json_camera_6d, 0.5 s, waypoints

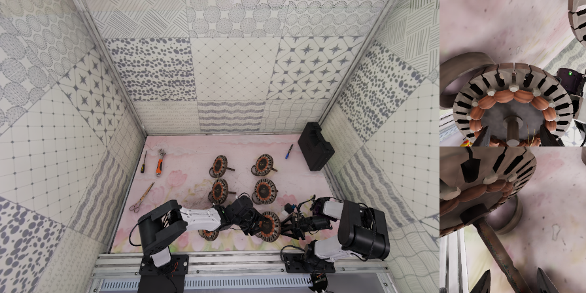R 290 380 821, -82 37 44, 32 -35 88, 41. L 188 340 782, 82 37 43, 44 -89 -8, 48. Camera 906, 0 -63 -77
{"right": {"position": [0.290, 0.380, 0.821], "rotation": [-0.482, -0.860, -0.166, 0.320, -0.350, 0.880], "gripper": 0.041}, "left": {"position": [0.188, 0.340, 0.782], "rotation": [-0.356, -0.260, 0.898, 0.444, -0.892, -0.082], "gripper": 0.048}}

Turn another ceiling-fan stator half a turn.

{"right": {"position": [0.288, 0.382, 0.824], "rotation": [-0.471, -0.869, -0.155, 0.337, -0.339, 0.878], "gripper": 0.030}, "left": {"position": [0.192, 0.343, 0.781], "rotation": [-0.356, -0.260, 0.898, 0.442, -0.893, -0.083], "gripper": 0.049}}
